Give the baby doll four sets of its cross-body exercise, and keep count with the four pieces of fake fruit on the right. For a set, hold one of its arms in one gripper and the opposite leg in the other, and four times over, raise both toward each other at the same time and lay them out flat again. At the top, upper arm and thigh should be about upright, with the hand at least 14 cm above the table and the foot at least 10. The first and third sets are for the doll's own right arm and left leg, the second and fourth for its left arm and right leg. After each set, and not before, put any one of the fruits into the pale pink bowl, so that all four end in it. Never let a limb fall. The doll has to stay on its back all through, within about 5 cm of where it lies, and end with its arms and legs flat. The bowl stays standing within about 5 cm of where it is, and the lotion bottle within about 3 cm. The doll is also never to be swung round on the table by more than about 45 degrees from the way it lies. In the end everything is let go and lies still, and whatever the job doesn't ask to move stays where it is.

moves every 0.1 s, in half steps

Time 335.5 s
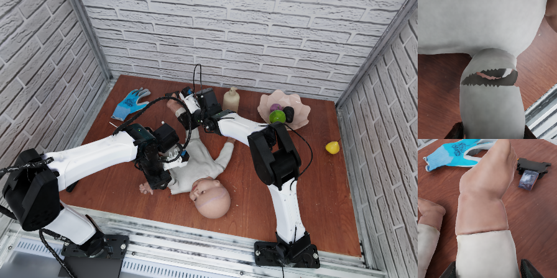C556 R476682401436557552570514571049 L462686330504600492551491414043

R475394459550472534500 L509468509472492550500
R477406458549470535500 L510470509473492547500
R479424463543472533500 L511474510479492540500
R482436469538474531500 L516478512482492532500
R478454486527482521500 L517484514491494515500
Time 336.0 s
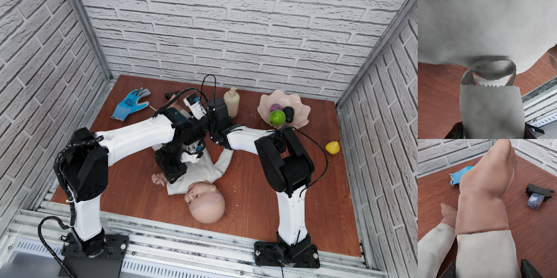C556 R478677394425539553561508579049 L468685334479595479555493417043

R479472496515490513500 L519492518499496498500
R477488512502500504500 L508496512509496481500
R474498525492506497500 L500502509517498468500
R469508538483512492500 L487506501522498457500
R467516548478516490500 L484510498525500454500
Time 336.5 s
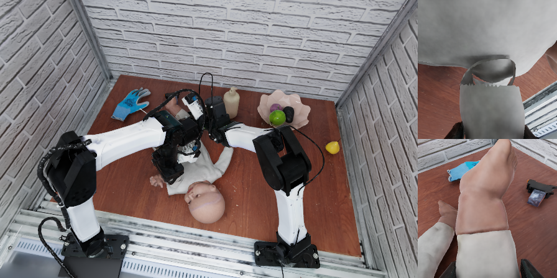C556 R477680396428545552562510578049 L466685333491599485556492417043

R466520550476518491500 L481516497525500454500
R466520552476518491500 L479520496524502456500
R468522551477518493500 L478528495525502458500
R468522551478518495500 L478534495523504459500
R467520550479518496500 L477542493522504462500
